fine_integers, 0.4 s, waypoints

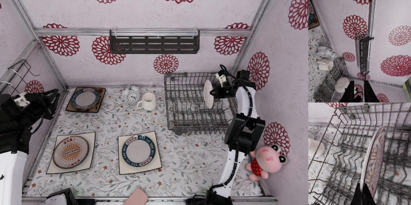R 537 -389 182, 57 45 -69, 32 -89 -32, 4. L 329 318 409, 95 -26 -19, 19 -3 98, 17. Camera -112 -56 896, 63 0 -78, 0 -100 0
53707,-38877,18239,-25448,-2761,-9250,399,32869,31809,40868,14681,11420,9199,1729

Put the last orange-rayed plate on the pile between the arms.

47791,-35418,28663,-24244,-4217,-12797,0,32868,31808,40867,14698,11426,9210,1816
